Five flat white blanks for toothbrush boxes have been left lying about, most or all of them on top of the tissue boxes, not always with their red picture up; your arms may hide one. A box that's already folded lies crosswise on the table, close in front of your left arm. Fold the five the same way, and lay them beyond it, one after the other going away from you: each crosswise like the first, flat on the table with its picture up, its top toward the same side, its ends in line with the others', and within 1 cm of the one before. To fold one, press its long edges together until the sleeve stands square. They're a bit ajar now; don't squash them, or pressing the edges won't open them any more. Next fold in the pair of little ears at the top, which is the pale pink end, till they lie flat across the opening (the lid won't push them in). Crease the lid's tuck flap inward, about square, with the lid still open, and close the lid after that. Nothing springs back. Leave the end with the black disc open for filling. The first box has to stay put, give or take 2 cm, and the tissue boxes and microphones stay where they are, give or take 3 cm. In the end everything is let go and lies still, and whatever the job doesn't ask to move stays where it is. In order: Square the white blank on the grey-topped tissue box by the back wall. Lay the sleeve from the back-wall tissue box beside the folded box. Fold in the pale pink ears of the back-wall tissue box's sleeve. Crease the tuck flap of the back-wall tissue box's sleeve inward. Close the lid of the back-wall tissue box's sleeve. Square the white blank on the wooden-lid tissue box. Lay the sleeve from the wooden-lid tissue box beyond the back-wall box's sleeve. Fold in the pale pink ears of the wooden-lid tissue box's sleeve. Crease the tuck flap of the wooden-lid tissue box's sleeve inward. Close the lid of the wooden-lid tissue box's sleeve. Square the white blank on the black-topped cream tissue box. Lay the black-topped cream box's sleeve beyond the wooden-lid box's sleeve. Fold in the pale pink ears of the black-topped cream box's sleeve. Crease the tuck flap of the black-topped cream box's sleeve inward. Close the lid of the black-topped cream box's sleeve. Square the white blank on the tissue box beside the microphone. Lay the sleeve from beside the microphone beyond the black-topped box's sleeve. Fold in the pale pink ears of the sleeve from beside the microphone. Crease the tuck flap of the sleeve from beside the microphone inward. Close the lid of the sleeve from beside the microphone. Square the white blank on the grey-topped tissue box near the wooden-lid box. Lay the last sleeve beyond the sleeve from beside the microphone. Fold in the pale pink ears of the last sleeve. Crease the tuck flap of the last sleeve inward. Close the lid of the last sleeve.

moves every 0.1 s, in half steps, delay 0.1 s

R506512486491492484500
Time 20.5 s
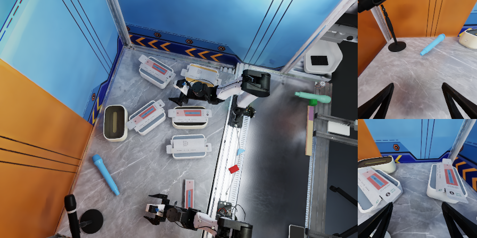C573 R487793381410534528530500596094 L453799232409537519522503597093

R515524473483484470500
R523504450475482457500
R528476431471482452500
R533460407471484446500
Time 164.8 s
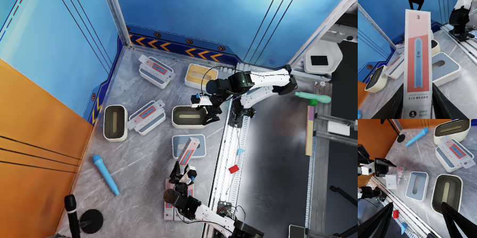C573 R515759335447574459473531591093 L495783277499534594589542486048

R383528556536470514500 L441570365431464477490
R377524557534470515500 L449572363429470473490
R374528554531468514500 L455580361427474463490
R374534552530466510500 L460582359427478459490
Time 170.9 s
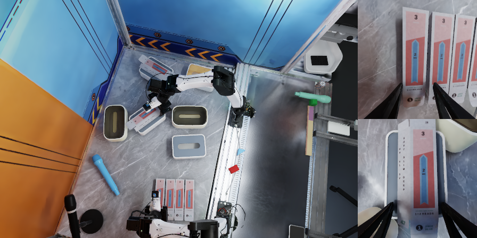C573 R462803358460588473439497579087 L470811229513593533599487497057

R501510498 L492498507
R506510500 L492498507
R508510500 L491498505
R508510500 L493494504504500501506
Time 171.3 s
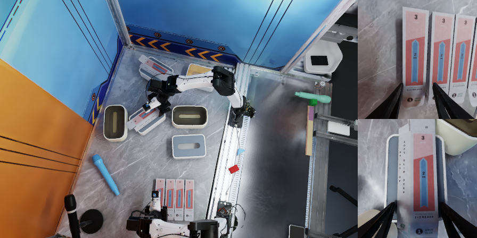C573 R462803358459587472439497579087 L470811229513593533599488496058

R509510502 L495488506504500501506
R508510500 L497478505504500499513
R508510500 L499470504502500499510
R508510500503500495494 L503458503501500498510
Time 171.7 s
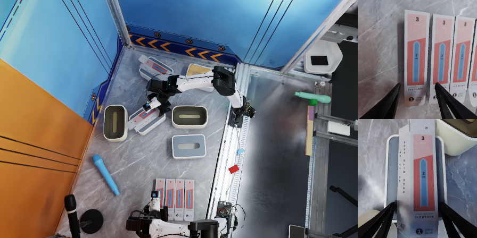C573 R462802358458586472439496579087 L469810229512593534599488496071

R508510500503500495494 L507452504501500498505
R507510502503500495488 L509438502
R507510504503500497491 L509428502
R506510507505502496494 L509422502
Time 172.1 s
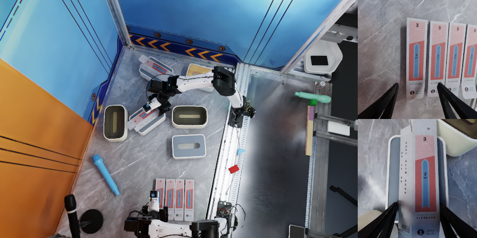C573 R462803357458586472438496579073 L468803229512593534599488497075

R505508511506502498500 L511422501
R505506511508502500500 L513432502
R507502510511502501500 L513438502
R509496508510502499494 L511452503
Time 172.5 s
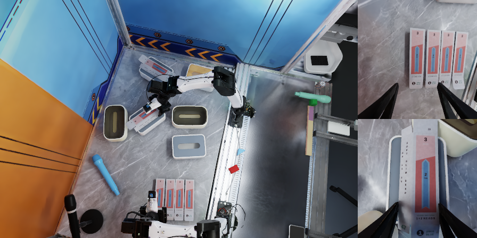C573 R462802357457586472438495579073 L467794229511593534599489497075

R510490505508502498494 L509460502501500498500
R509488503501500496491 L509474502
R509484503496500493492 L509484502
R509484503493500490488 L507488502
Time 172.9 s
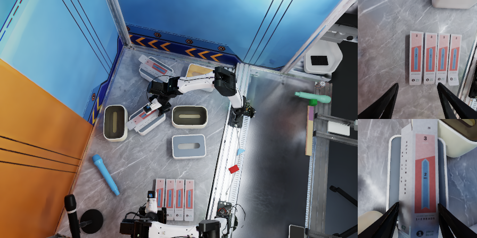C573 R462802356457587474438493578070 L468790229512593534599488497075

R508484506490500488489 L505488503
R506494507490502488488 L505488503
R502494508491502490495 L503488503
R493482506491500498500 L502490501
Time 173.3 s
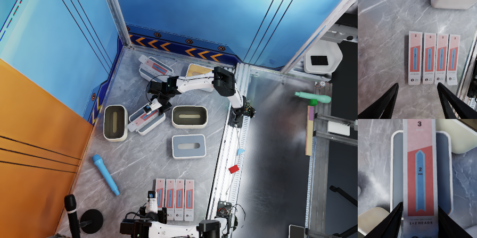C573 R464803356463589473438498579055 L468790229513593534599488497075

R491478505492500502500 L502492501
R490478503492500502500 L502494501
R490478503492500502500 L501496502
R490478503493500504500
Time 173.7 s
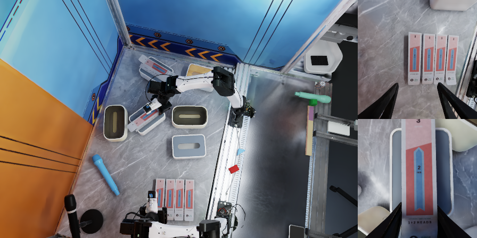C573 R464803357464589473439499579055 L468789229513593534599488497075

R490480501493500504500
R493482496495498504500
R493486496
R497492497
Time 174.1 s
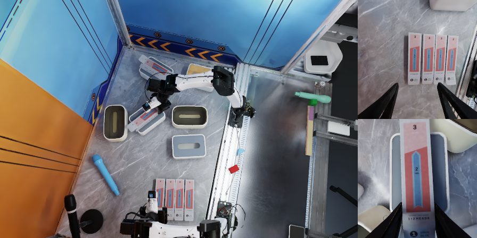C573 R462800357463588471439500579055 L468789230513593535599488497075

hold
hold
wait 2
R500508500505500503508
R500512500508500506508
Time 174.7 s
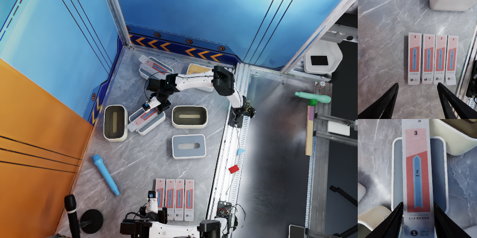C573 R462800357463588470438501579057 L468789230513593535599488497075

R501512502508500506500
R500508506507502504500
R495494506506502507500
R493492504506502507500
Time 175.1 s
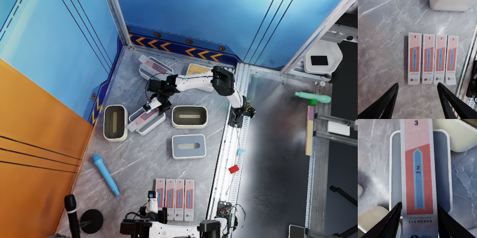C573 R463803357463588471439500579062 L468789230513593535599488497075

R495492504506502507500
R497492503506502505477
R499492502504500505477
R500490500501500504487
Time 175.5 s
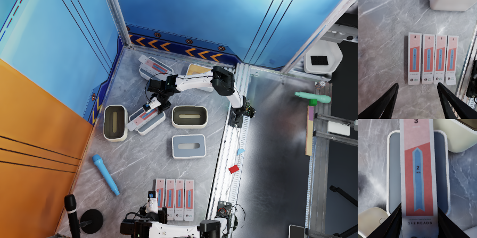C573 R463803358462588472439498579048 L468789230513593535599488497075

R500492500501500504492
R500490500501500502492
R499492498501500502492
R501484498
